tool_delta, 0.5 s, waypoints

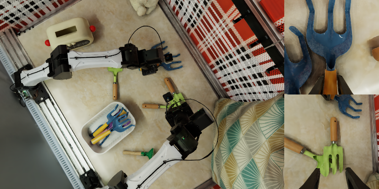R 149 771 0, 0 86 51, 85 -27 45, 41. L 63 874 199, 44 90 7, 16 0 -99, 20. Camera 892, 0 100 6, 100 0 0

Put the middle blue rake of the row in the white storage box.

R487502491499502498501 L514500466500500499480
